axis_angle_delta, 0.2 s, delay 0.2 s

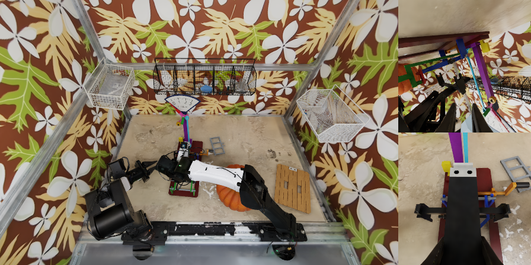R 294 142 134, 72 -2 -69, -9 -99 -6, 39. L 289 286 115, 65 -71 -29, 76 57 30, 19. Camera -118 66 881, 63 0 -78, 0 -100 0

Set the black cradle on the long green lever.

right position: 0.4 -0.9 -1.4; rotation: -0.77 -0.58 -0.26 3.7; gripper: 0.0
left position: -0.3 -0.1 -0.3; rotation: -0.53 0.84 0.14 1.3; gripper: 2.0
